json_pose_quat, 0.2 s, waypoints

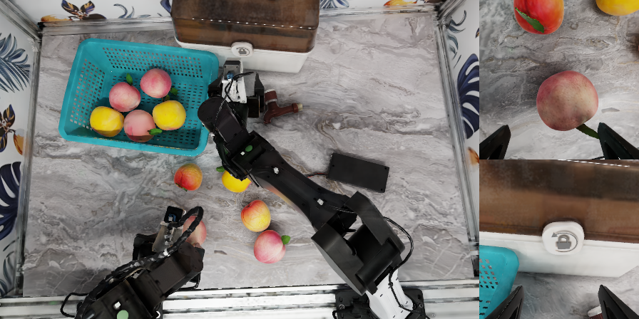R 530 -1 122, 94 -13 -33, -12 -99 8, 74. L 163 155 93, 37 -6 -93, -27 -96 -5, 92. Camera 218 -2 787, 18 1 -98, -4 -100 -2
{"right": {"position": [0.530, -0.001, 0.122], "rotation": [0.064, 0.814, -0.025, 0.577], "gripper": 0.074}, "left": {"position": [0.163, 0.155, 0.093], "rotation": [0.003, 0.972, -0.137, 0.189], "gripper": 0.092}}

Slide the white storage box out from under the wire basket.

{"right": {"position": [0.532, 0.007, 0.139], "rotation": [0.047, 0.798, -0.043, 0.600]}, "left": {"position": [0.162, 0.150, 0.097], "rotation": [0.024, 0.970, -0.134, 0.199], "gripper": 0.093}}
